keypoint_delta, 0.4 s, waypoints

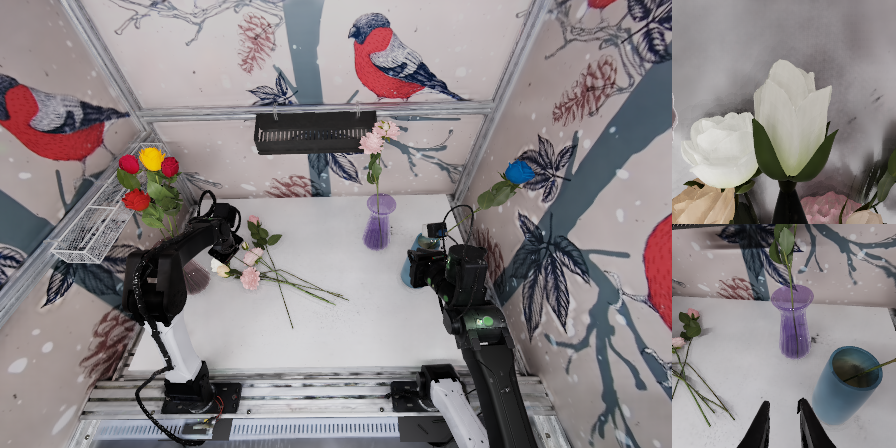R 184 576 382, -25 43 87, 97 10 23, 23. L -394 812 549, -20 94 28, 51 -14 85, 0. Camera 871, -2 77 64, 100 2 0

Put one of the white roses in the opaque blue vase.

R500500500496499499504500501 L475460523471489508469487509
